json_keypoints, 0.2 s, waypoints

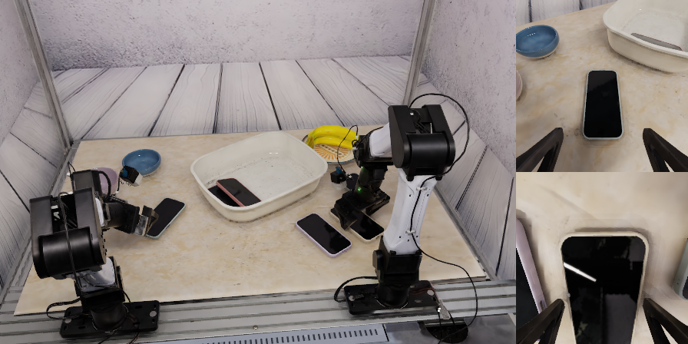R 269 -301 20, 10 7 -99, 50 -87 -1, 86. L 268 268 89, 70 -42 -58, -51 -86 2, 86. Camera -614 38 865, 79 -6 -60, -9 -100 -1
{"right": {"points": [256.5, -308.9, 139.4, 242.3, -254.7, 20.6, 295.4, -347.0, 19.9]}, "left": {"points": [184.5, 318.6, 158.6, 241.1, 222.3, 89.6, 295.0, 314.0, 88.0]}}

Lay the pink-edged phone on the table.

{"right": {"points": [262.9, -296.0, 173.6, 247.9, -239.3, 56.0, 301.0, -332.4, 53.2]}, "left": {"points": [184.4, 318.5, 158.5, 240.7, 221.9, 89.5, 295.1, 314.3, 87.8]}}
